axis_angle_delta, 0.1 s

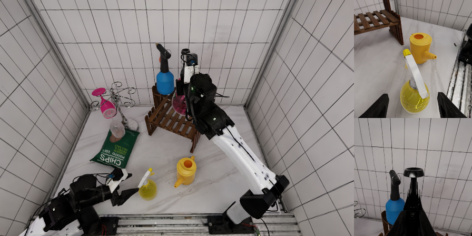R 406 -104 529, 99 11 7, 10 -99 5, 19. L 124 121 187, 46 -79 -40, -86 -51 1, 65. Camera -126 -59 887, 65 -1 -76, -1 -100 0

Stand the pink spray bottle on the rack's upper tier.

right position: 3.8 -1.5 3.8; rotation: 0.11 -0.90 0.42 4.0; gripper: 0.2
left position: 0.4 0.1 -0.6; rotation: 0.56 0.55 0.62 1.7; gripper: 6.4
